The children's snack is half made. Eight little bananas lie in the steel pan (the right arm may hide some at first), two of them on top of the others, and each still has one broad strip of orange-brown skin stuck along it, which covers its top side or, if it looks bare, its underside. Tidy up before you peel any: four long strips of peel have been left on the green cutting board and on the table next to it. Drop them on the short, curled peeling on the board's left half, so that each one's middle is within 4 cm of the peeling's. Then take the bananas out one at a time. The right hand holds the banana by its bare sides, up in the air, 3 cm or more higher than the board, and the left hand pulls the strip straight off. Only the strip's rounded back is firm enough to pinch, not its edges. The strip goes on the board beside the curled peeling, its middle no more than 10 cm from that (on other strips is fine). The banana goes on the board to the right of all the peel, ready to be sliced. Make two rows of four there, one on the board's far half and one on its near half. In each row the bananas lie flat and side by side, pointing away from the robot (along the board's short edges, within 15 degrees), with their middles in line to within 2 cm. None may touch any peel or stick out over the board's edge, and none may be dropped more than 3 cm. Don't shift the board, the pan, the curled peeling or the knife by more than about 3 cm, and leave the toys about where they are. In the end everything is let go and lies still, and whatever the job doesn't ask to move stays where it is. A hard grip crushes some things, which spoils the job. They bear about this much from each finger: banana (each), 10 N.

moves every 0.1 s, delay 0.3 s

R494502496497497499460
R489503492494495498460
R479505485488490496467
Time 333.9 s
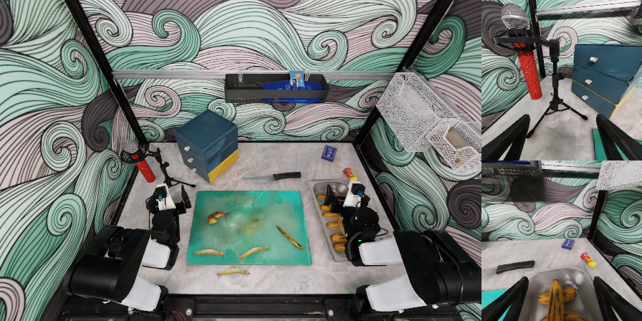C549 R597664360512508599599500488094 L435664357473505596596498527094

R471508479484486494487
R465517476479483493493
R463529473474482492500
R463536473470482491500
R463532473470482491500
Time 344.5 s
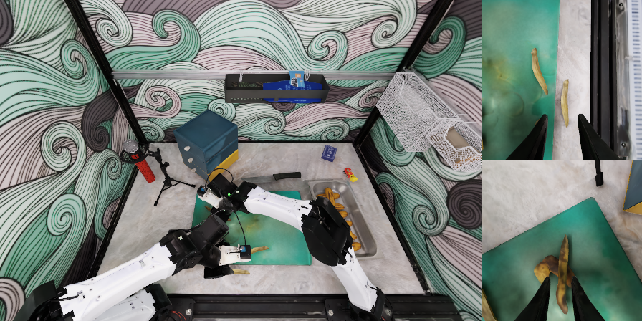C549 R478689345460589521548500588031 L496681295549587502506500400042

R505464503503501504500
R503465504503501504500
R503468504503501504500
R503472504502501503500
R503474504502501503500
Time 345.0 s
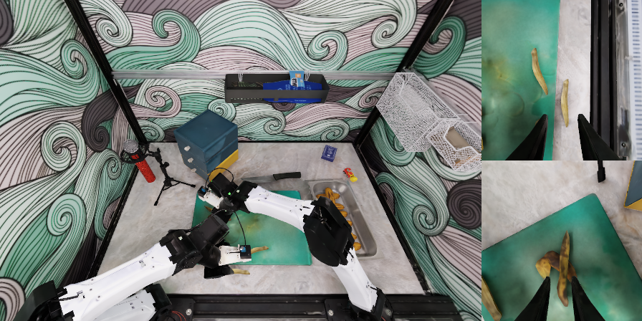C549 R479687344460589521547500588031 L496681295549587502506500400042

R503473504502501503500
R503474504502502503500
R502476504502501503500
R502482504502501503500
R501492502
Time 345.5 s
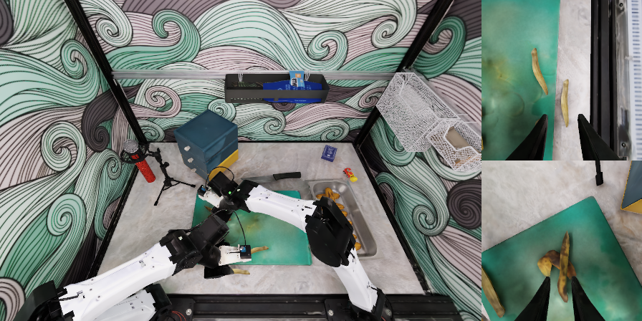C549 R480685344460590521547500588031 L496681295550587502506500400042

R501502500
R501507499
R501508499
R500508498
R500507499
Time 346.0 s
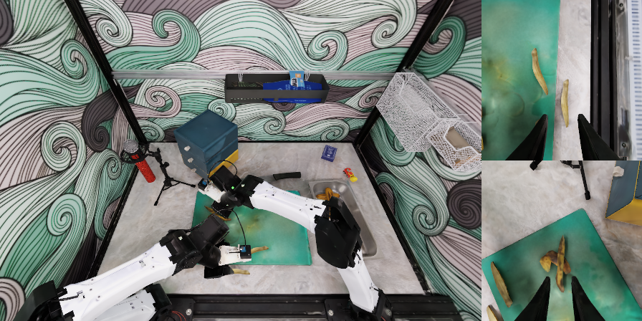C549 R480678346457587524548500588031 L496681295550587503506500400042

R500507499
R500507499
R500507499
R501507499
R501507499
R500506499
R499503500
R499502501
R499502501
R499502500
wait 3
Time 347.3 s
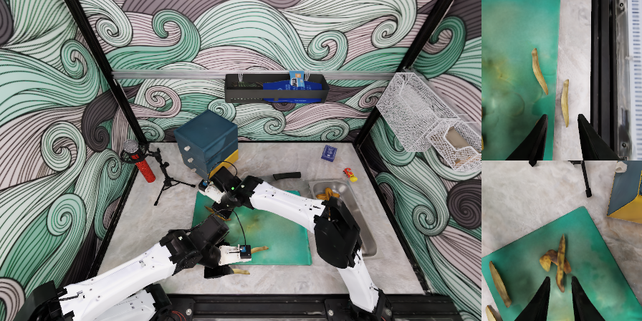C549 R480679346458588523548500588031 L496681295549587503506500400042

hold
R512499499500503500505 L501507499
R523499497500505500505 L501513499
R537496494500508500500 L500522498
R543481497503511503500 L498531495
R542467503506513506500 L497535494498500502500
R527465506507510507500 L499526495
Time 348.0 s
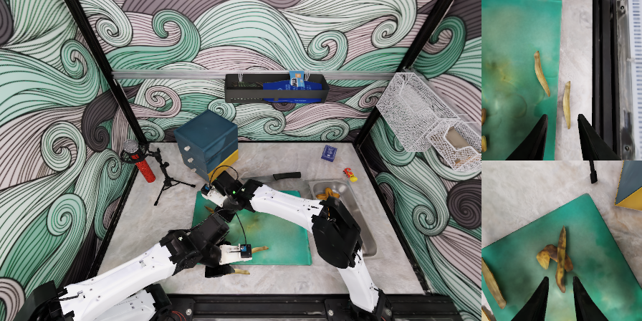C549 R487688342463591519549501587035 L497682296551586504506502400042

R527471506507510506500 L500523497
R533480503505511504500 L501523498
R544485498504512502500 L499528497
R535482502504510503500 L497524496
R533479503505510504500 L498518497
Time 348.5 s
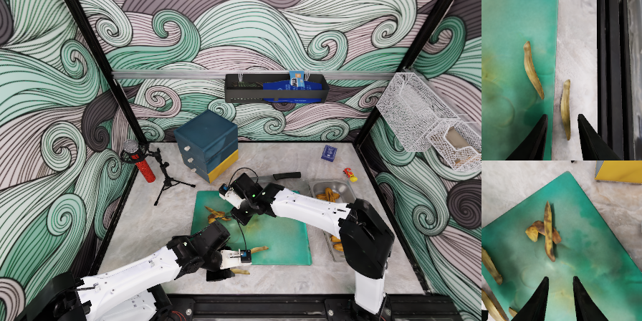C549 R499682341462589525558501582035 L496690295550586504505501400042

R534480502505511504500 L499513498
R543483499505512502500 L498515496
R535483500504510502500 L496515495498500502500
R534483501505510502500 L495513494497500503500
R537485500505511502500 L493512493497500503500
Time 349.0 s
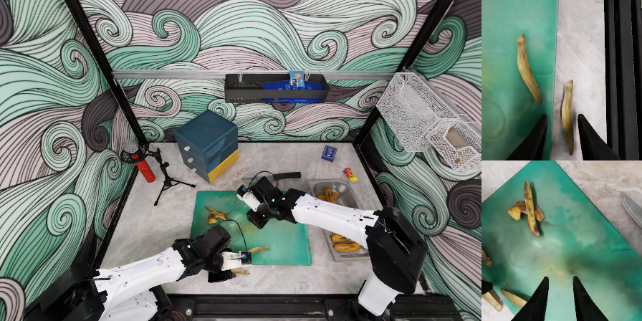C549 R515682339465589529567501575035 L497695296551586504505502400042

R545488497504512501500 L492512492496500504500
R536487499504510502500 L491512491496500504500
R536486500504510502500 L491512491496500504500
R538488498503510501500 L491512491496500504500
R546490496503512501500 L491512491496500504500
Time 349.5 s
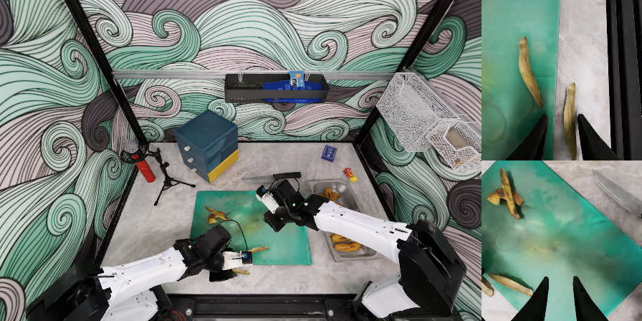C549 R531680337469588535576501565035 L498696296552585505505503400042

R536489496503509501500 L490512491496500505500
R537491494502509500500 L490510491496500505500
R539493493501509500500 L490510491496499505500
R548495490501510499500 L490510491496500505500
R538495491501508499500 L490511491496499505500
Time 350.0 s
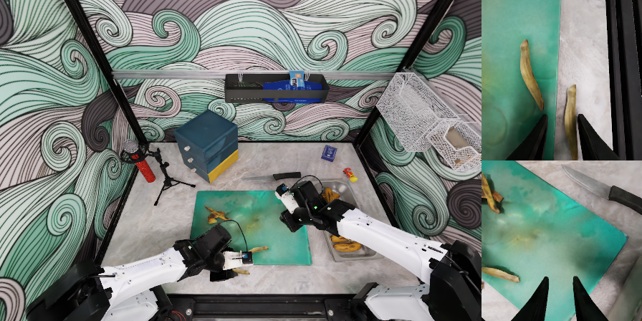C549 R543677337471587541582501557035 L499696297554584506505504400042

R536494490501507499500 L490511491496499505460
R538496490500507499500 L490511491496499506460
R545497487500508499500 L489511489494500506480
R537497488500506499500 L488510495497499506500
R534497488500505499500 L488509495497499506500
